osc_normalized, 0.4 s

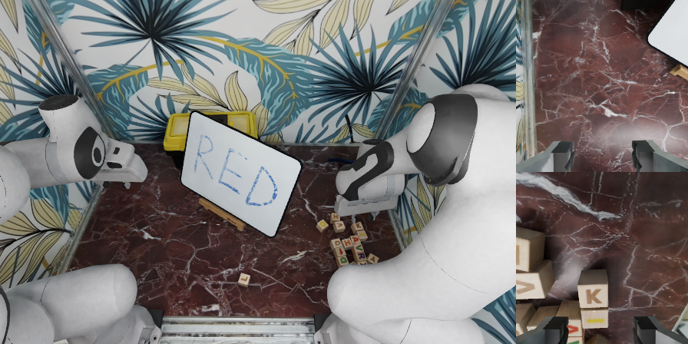R 348 -406 72, -37 -10 -92, 18 -98 3, 46. L 329 354 263, 0 0 -100, 0 -100 0, 44. Camera -102 -45 882, 62 0 -79, 2 -100 2

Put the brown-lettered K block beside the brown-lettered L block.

[0.001, -0.002, 0.000, 0.004, -0.007, 0.001, -0.22, 0.000, 0.000, 0.000, 0.000, 0.000, 0.000, -0.11]
